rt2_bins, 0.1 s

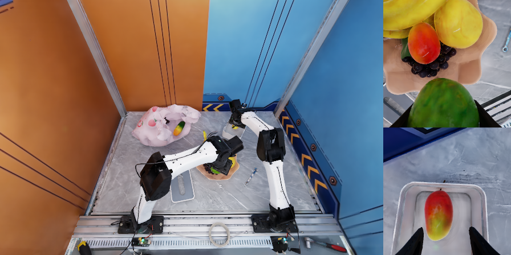R 580 -241 75, 51 -30 -81, -47 -88 3, 59. L 224 -57 145, 20 -11 -97, -51 -86 -1, 65. Camera -142 78 876, 65 -1 -76, -1 -100 0

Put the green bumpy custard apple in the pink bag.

0 122 131 131 126 128 143 100 138 135 127 126 126 134 98
